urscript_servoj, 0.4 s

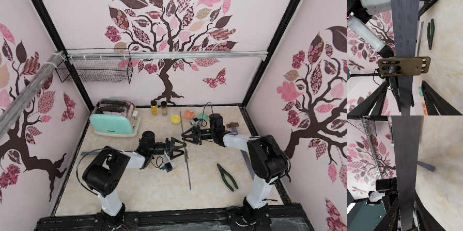R joints 19 105 59 15 -67 62, 348 -22 165, 1 98 -20, -3 -20 -98, 27. L joints -28 99 38 53 61 95, 272 -7 170, 2 -100 -8, -3 8 -100, 65. Camera -147 64 889, 67 -3 -74, -3 -100 2
servoj([0.3365, 1.8403, 1.0300, 0.2550, -1.1731, 1.0765]) # right
rq_move(179) # right
servoj([-0.4896, 1.7252, 0.6590, 0.9312, 1.0606, 1.6540]) # left
rq_move(71) # left

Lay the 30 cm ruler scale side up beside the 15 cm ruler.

rq_move(255) # right
servoj([-0.5089, 1.7536, 0.6813, 0.9524, 1.0389, 1.6436]) # left
rq_move(69) # left
